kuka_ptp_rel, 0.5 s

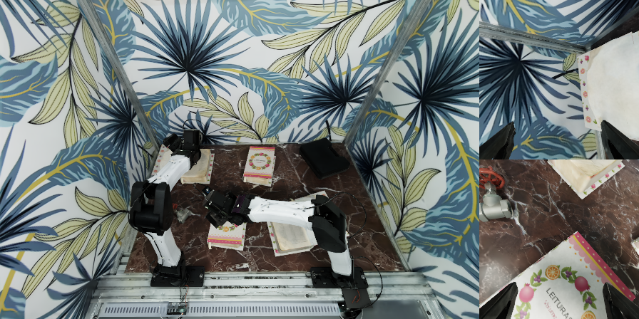R joints 70 115 92 -34 22 14, 232 150 123, 51 35 -79, 71 -68 16, 90. L joints -7 102 80 -13 -53 47, 485 379 228, 58 72 -37, -6 -42 -90, 90. Camera -140 45 879, 64 3 -77, 1 -100 -3

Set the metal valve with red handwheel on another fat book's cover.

R: PTP_REL {A1 0.51, A2 7.87, A3 5.06, A4 7.52, A5 -3.81, A6 -2.20}
R: GRIP(90.2)
L: PTP_REL {A1 0.00, A2 0.00, A3 0.00, A4 0.11, A5 0.00, A6 0.08}
L: GRIP(90.3)
